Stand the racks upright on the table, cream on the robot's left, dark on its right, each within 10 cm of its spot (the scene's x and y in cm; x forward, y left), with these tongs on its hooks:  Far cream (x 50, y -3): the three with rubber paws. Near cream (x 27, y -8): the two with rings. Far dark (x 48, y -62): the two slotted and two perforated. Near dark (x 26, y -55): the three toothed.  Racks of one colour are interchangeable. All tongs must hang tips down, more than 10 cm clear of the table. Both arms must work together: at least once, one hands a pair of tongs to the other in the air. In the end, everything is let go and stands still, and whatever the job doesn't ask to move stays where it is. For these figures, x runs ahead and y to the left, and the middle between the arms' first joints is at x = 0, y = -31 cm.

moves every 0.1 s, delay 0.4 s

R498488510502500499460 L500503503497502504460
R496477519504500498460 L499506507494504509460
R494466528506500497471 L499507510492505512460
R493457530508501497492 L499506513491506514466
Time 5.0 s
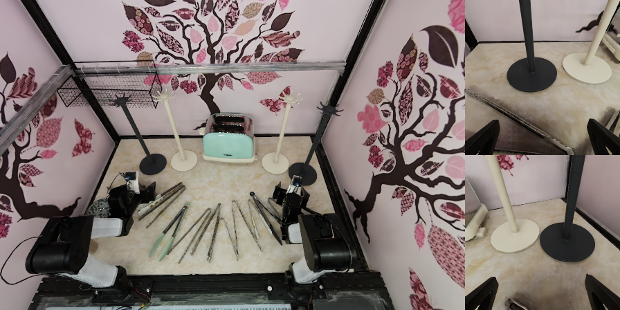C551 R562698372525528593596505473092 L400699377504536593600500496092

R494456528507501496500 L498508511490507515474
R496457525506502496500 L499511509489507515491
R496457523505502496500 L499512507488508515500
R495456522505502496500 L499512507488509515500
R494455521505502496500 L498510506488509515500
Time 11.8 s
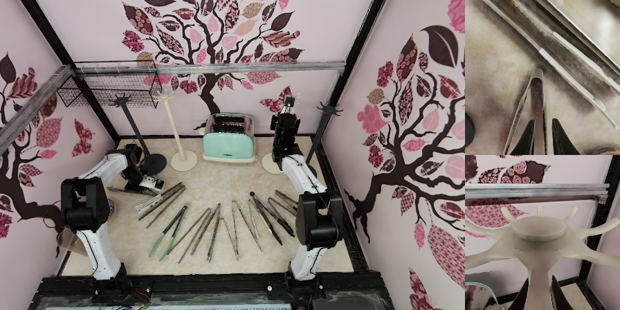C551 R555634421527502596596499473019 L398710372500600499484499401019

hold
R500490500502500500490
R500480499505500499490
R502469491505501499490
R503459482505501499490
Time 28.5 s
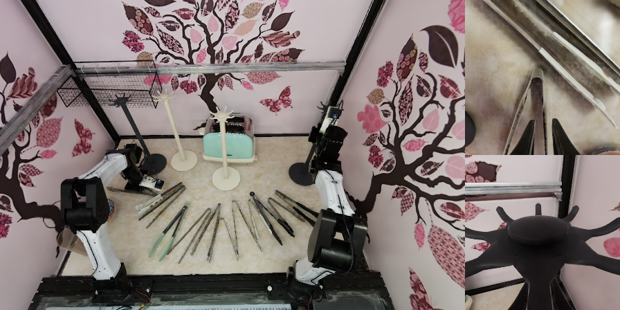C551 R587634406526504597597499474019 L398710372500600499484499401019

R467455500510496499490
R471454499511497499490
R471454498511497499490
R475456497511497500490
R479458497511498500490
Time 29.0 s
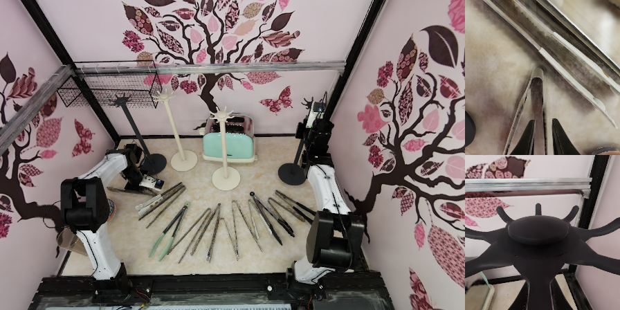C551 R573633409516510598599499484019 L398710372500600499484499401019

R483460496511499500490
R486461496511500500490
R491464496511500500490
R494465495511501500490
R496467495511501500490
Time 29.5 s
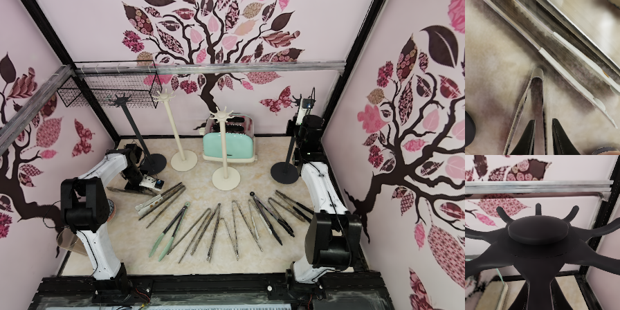C551 R563631411509511599600499491019 L398710372500600499484499401019

R496469495511501500490
R495472495511501500490
R495472495511501500490
R495472495511501500490
R496471495511501500490
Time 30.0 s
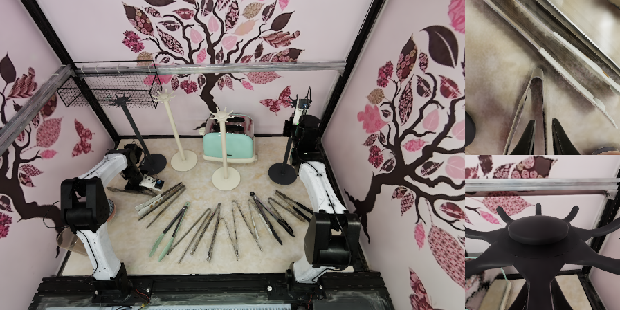C551 R560632411509512599600498492019 L398710372500600499484499401019

R497469495511501501490
R497469495511501501490
R497469495511501500490
R497470495511500500490
R498471495511500500490
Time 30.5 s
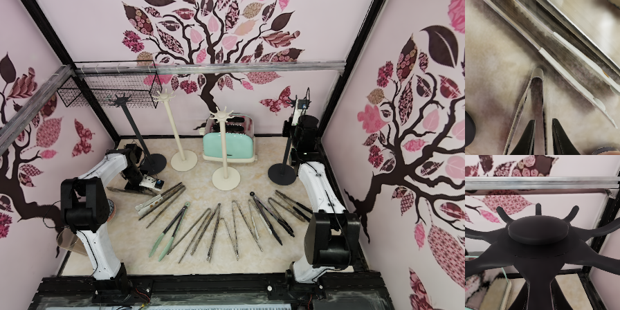C551 R560632411509512599600498492019 L398710372500600499484499401019

R500473495509500500490
R500478495507500500490
R500484495505500500490
R500489496503500500490
R500494498
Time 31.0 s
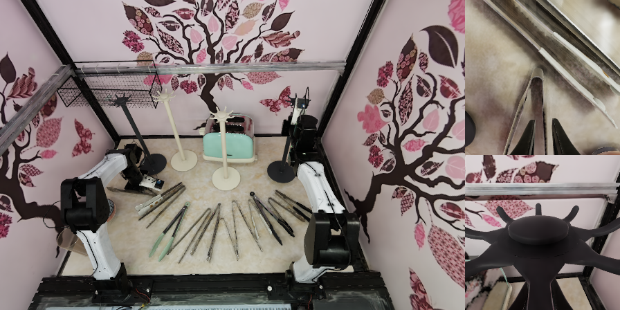C551 R559630411509508599600498491019 L398710372500600499484499401019

hold
hold
R500502501
R500502501
R500509501
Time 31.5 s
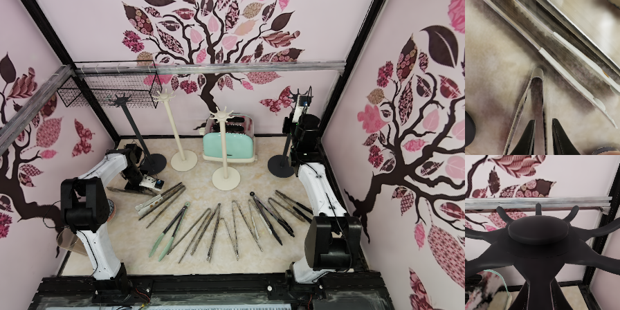C551 R559625410509502600600499491019 L398710372500600499484499401019

R500515501
R500521501
R500522501
R500518501
R500510501
R500507501
R500507501
R500511501
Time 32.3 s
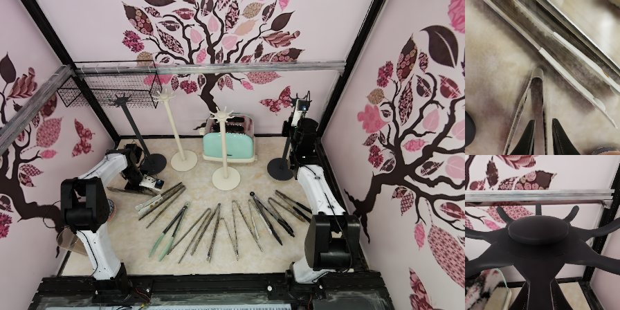C551 R559629410509504600600499491019 L398710372500600499484499401019

R500514501
R500513501
R500510501
R500507502
R500505502
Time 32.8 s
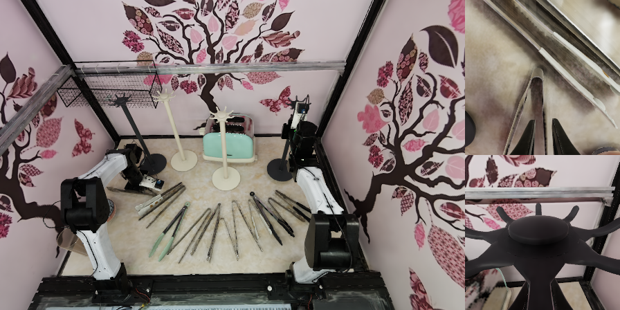C551 R559632410509503600600499491019 L398710372500600499484499401019

R500505502
R500506502
R500507502
R500507502
R500506502
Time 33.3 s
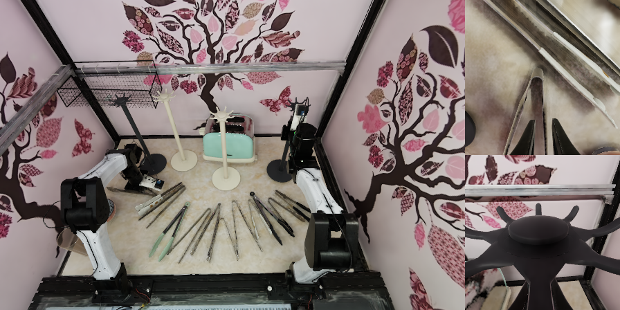C551 R559633409509503600600499491019 L398710372500600499484499401019

R500505502
R500504502
R500504502
R500506502
R500508502
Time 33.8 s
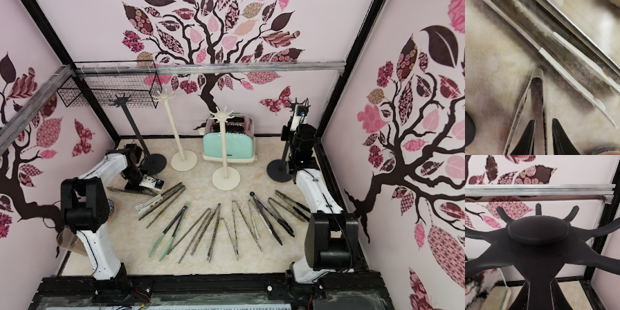C551 R559634409509502600600499491019 L398710372500600499484499401019

R500507501
R500506501
R500506501499500500527
R500506501498500500527
R500507501498500500523
R500523502491500501500
R500529502488500501500
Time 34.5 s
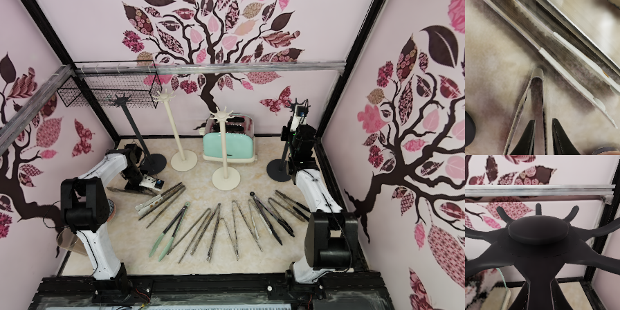C551 R559634410509501600600499491020 L398710372500600499484499401019

R500530502488500501500
R500530502488500500500
R500528502488500500500
R499526487489500500500
R497522472491500500500
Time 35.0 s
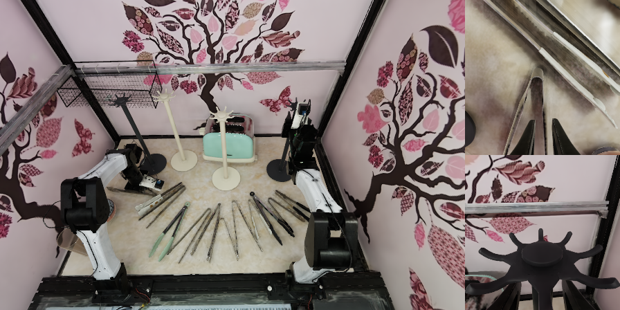C551 R559628409509492599600500491045 L398710372500600499484499401019

R494516459493499501470
R491505454496499501470
R481510469493497505484
R472524486487495509500
R475532499485495509500
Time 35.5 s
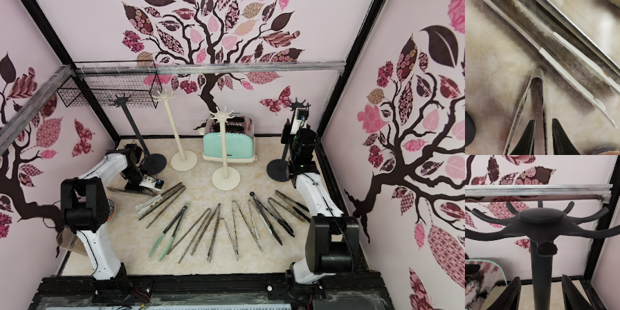C551 R559635405509501600600499491038 L398710372500600499484499401019

R474540502481495510500
R472538502480495511500
R474531502482496510500
R472530500482496510500
R471533498481496511500
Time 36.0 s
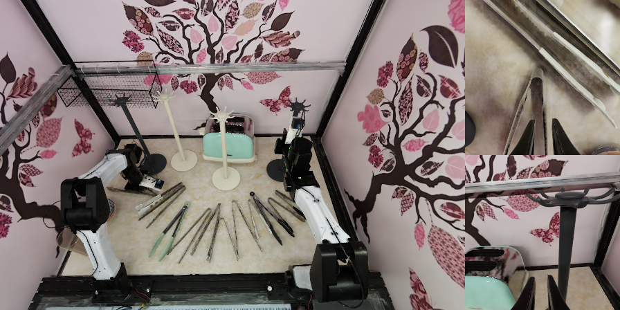C551 R550637395502508600600506498015 L398710372500600499484499401019

R474530498482497509500
R472533496481497509500
R471533493479498509500
R474530493482498508500
R473532491480498508500
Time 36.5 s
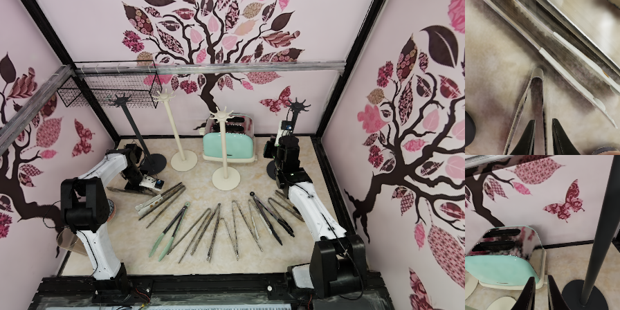C551 R538647395493527596598519502015 L398710372500600499484499401019

R473535489479499507500
R474531489480499506500
R472532486479499506500
R473534483478500506500
R475531484480500505500
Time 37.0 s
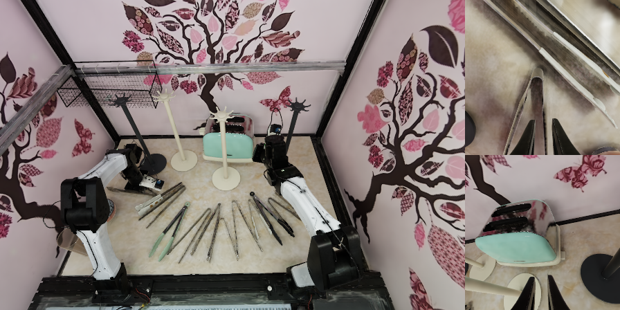C551 R527657393485545588595530501015 L398710372500600499484499401019

R474533481478501504500
R473534479477501504500
R476530480479501503500
R476532476478502502500
R476534474477503501500
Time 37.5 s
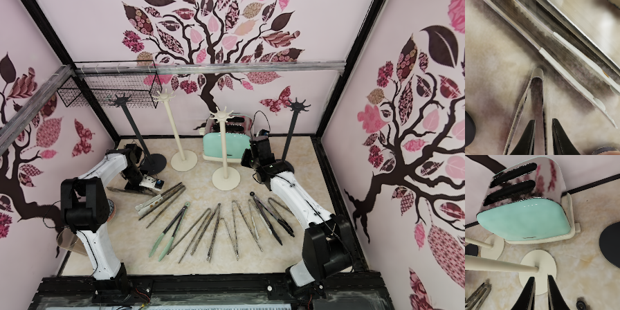C551 R516666388480561576593537495015 L398710372500600499484499401019

R477531475478503501500
R478533472477503500500
R479533469477504499500
R480531470478504498500
R479531467477504496500
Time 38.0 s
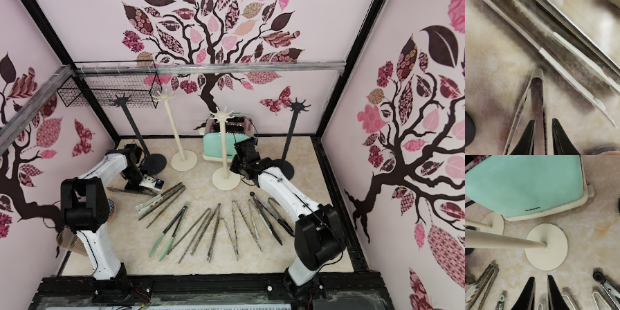C551 R504676382477576561591539486015 L398710372500600499484499401019

R481532465477504495500
R482531465478505495500
R483531461477505493500
R484531460477505492500
R484530460478505491500
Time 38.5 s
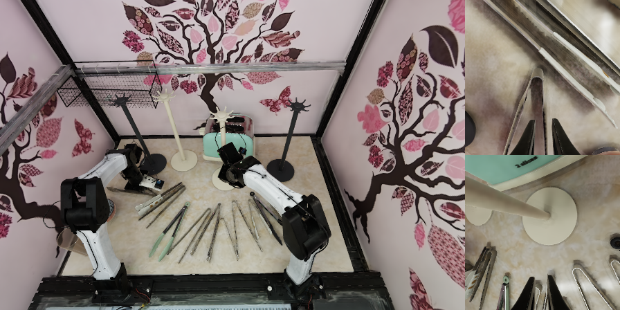C551 R494685373478588543590535475015 L398710372500600499484499401019

R486530457478506490500
R487529457479506488500
R490527459481506488500
R495522464483505489500
R502522470486505490500
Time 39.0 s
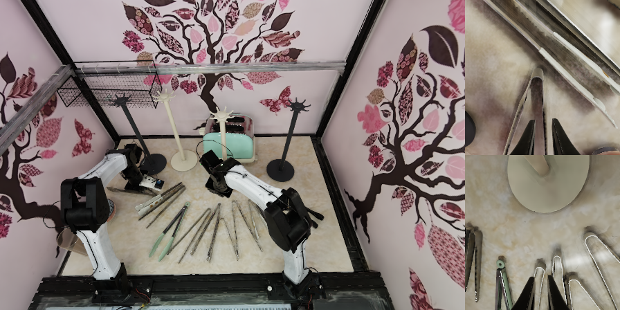C551 R483694362484596524590524465015 L398710372500600499484499401019

R505520476488504491500
R506520480490503491500
R505519481491502492500
R505517483492501492500
R506514484493501493500
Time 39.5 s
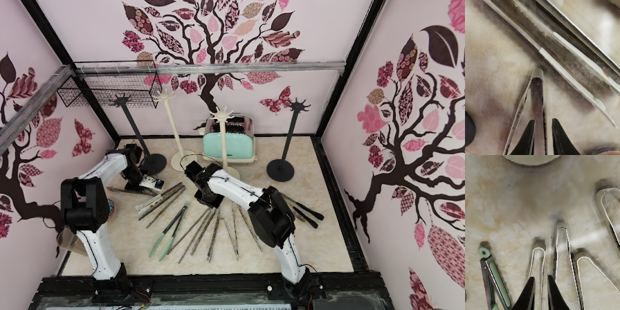C551 R475702351491599510590512458015 L398710372500600499484499401019

R507514485493501493500
R507514486493501493500
R507516485492501492500
R507514486493500493500
R508511488493500493500
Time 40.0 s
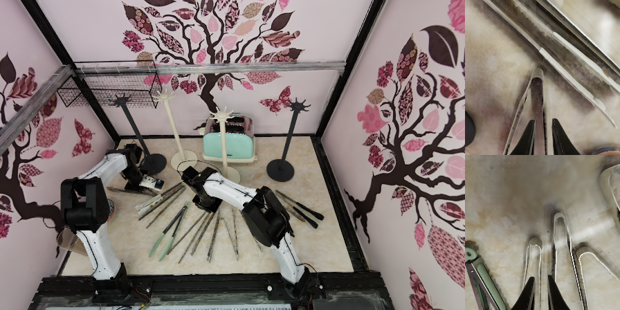C551 R474706348495600506589507455015 L398710372500600499484499401019

R509507490494500494500
R510506490494500494500
R510507490494500494500
R510507490495500494500
R509506491495500494500
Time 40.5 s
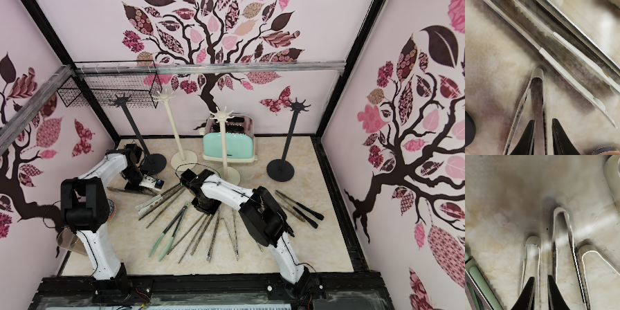C551 R473708346496600504589505454015 L398710372500600499484499401019

R507504493497499496500
R505501496498499497500
R502500498
hold
hold
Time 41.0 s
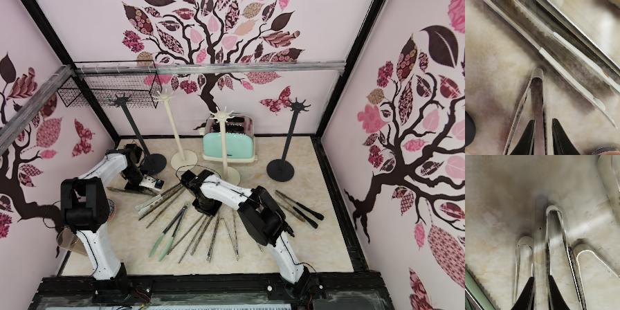C551 R475710345500600500589500454015 L398710372500600499484499401019

hold
hold
R504503498500494501508
R509505496500488501508
R512507494500484501505
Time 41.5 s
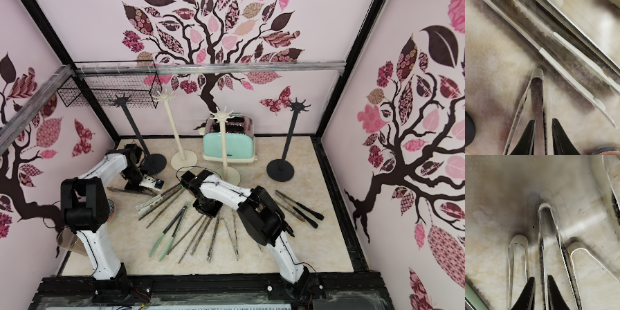C551 R476710344502600498589498454015 L398710372500600499484499401019

R512503494501483502500
R507495498503485504500
R503490501504489505500
R503491502503491505500
R505494501503491504500
R507495499502490503500
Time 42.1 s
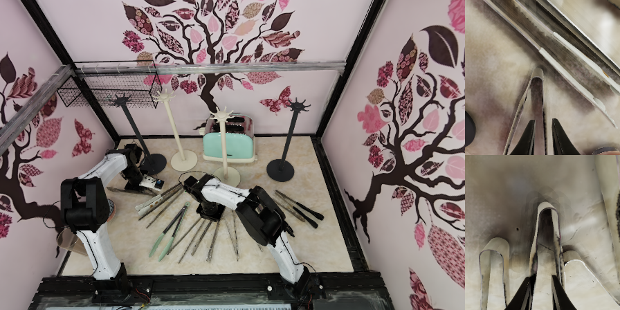C551 R479715340505600495594493467023 L398710372500600499484499401019

R508495498502489503500
R505494500502492503500
R503493502503495503500
R501492503503498503500
R501492503503499503500
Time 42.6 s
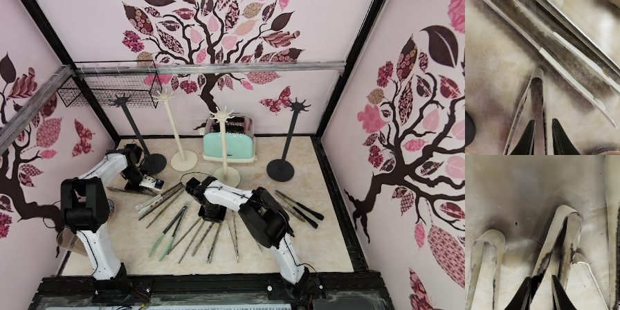C551 R481715339504600497598495480023 L398710372500600499484499401019

R502492503503500503500
R502492503503500503500
R501492503502500503500
R500495504
R501499503
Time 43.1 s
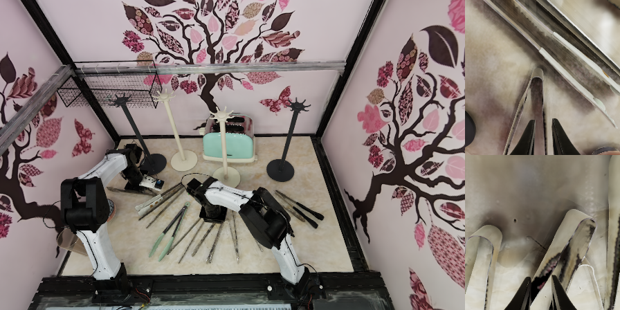C551 R482716339504600497599495485023 L398710372500600499484499401019

R501501501
hold
hold
hold
R500508500
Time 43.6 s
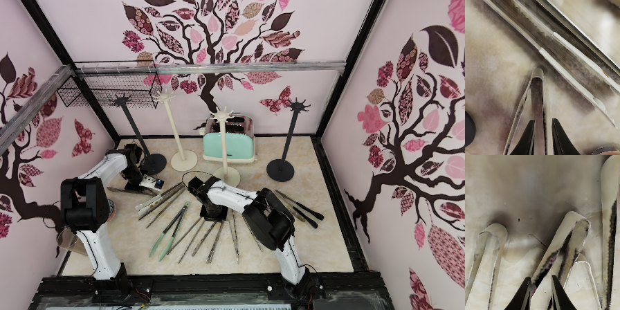C551 R482713340501600499599499485023 L398710372500600499484499401019

R500513500
R500517500
R499516500
R499516501
R499516500
R500517500
R500517499
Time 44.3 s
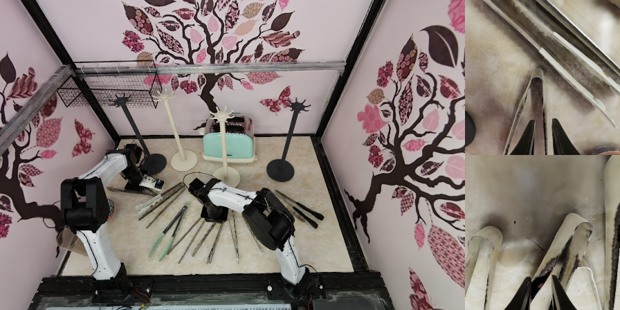C551 R482716339501600499599499485023 L398710372500600499484499401019

R501518499
R501519499
R501517499
R501514499498500498500
R501512498
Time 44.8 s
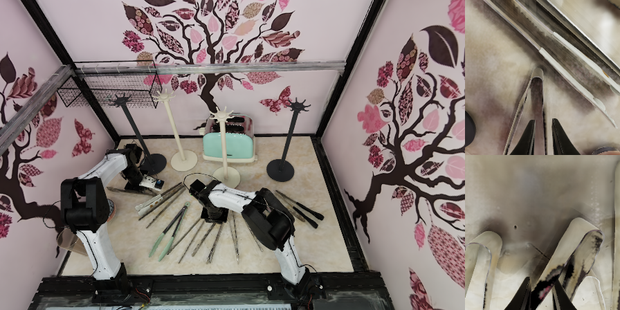C551 R482718340499600501599501485023 L398710372500600499484499401019

R502512498498500498500
R502513498498500497500
R502512498498500497500
R502512498498500497500
R502512498498500497500
R502512498498500498477
R502511498498500498477
R502512498498500498491
R503511498498500497500
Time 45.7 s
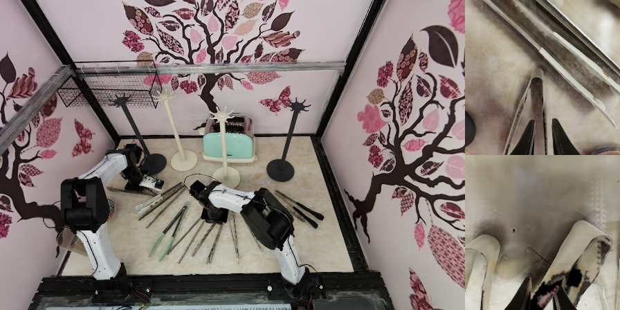C551 R482719340499600501599501485023 L398710372500600499484499401019

R503494498498500497500
R503477498498500497500
R504461502498500501498
R505446507498500505498
R509442518499500513498
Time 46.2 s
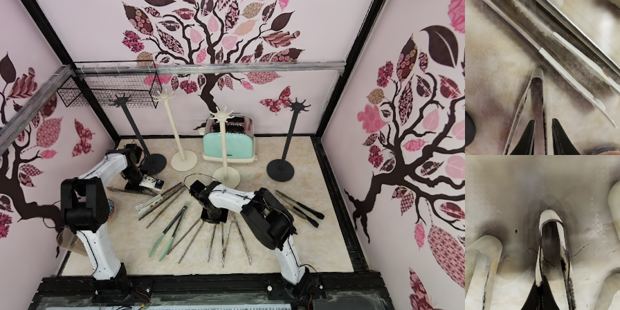C551 R481719340499600501599501485003 L398710372500600499484499401019

R512439525501499521498
R514440529504497525498
R511442529506495528498
R509445526509493528498
R507447525511492528498
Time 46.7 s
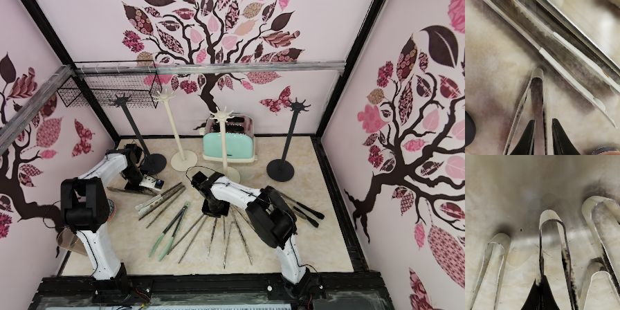C551 R483710344495600498598505483003 L398710372500600499484499401019

R507446526514491528498
R507443527518490528498
R508442527521490526498
R509440526523489525498
R509438525525489524498
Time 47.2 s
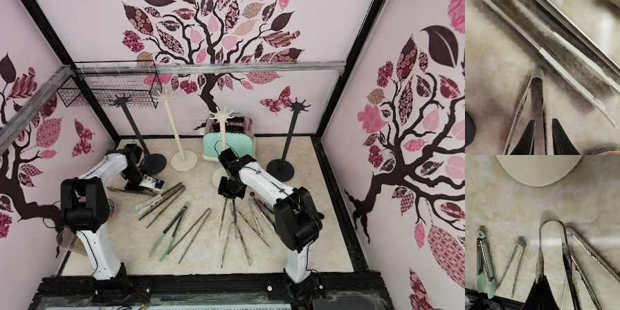C551 R493694357468595504593532484003 L398710372500600499484499401019

R511438523527489522498
R512437521529489520498
R513436519531489519498
R514434517532489517498
R515434515533489516498
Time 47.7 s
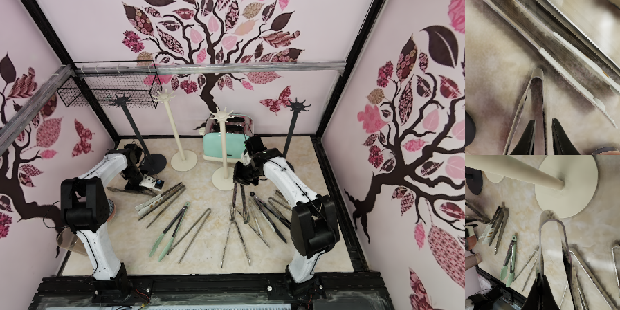C551 R502680368445581519582557497003 L398710372500600499484499401019

R516433513535489514498
R517434511536489512498
R519434509537489510498
R520433508537489508498
R523435506538490506498
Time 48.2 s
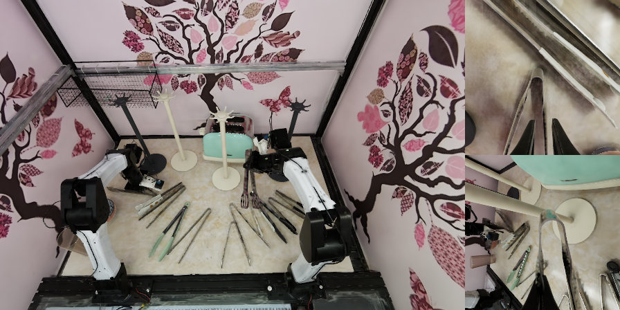C551 R512666377431564535572567519003 L398710372500600499484499401019

R524435504539491505498
R528435502540492503498
R530436501540492501498
R531440500538493498498
R531444498537493497498
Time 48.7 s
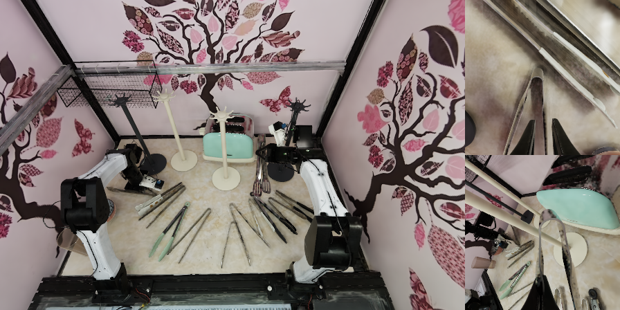C551 R524652383425544549565563543003 L398710372500600499484499401019

R522449496532494496498
R523451497531494495498
R526454498530495494498
R526457498529496494498
R530460501528497492498
